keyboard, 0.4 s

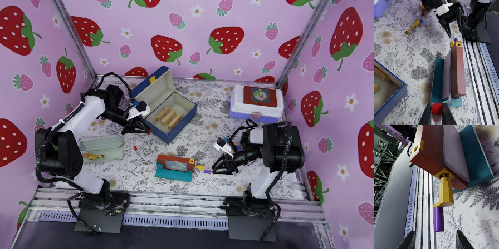R 129 825 324, -88 38 -27, 9 71 70, 44. L -154 699 440, 82 55 -16, -5 -21 -98, 11. Camera 911, 1 83 56, 100 -1 0

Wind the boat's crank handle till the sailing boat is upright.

R> x1 L> d46 f3 s12 i3 e11 l7 x11
